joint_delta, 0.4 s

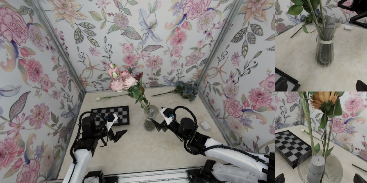R joints 44 62 31 26 6 -10, 282 -56 250, 79 61 -10, 61 -77 18, 95. L joints 1 54 33 -11 58 27, 252 164 215, 45 -84 -28, -88 -48 2, 95. Camera -78 71 832, 69 -2 -72, -7 -100 -3

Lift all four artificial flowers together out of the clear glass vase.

R497500512514497500500 L499497508493511502500
